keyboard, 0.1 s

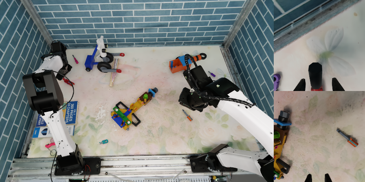R 200 672 337, -17 94 29, 89 28 -35, 18. L -451 783 580, -43 86 26, 50 -1 87, 39. Camera 833, -1 86 51, 100 1 0

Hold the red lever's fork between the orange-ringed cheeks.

R> x1 L> a1 f2 w1
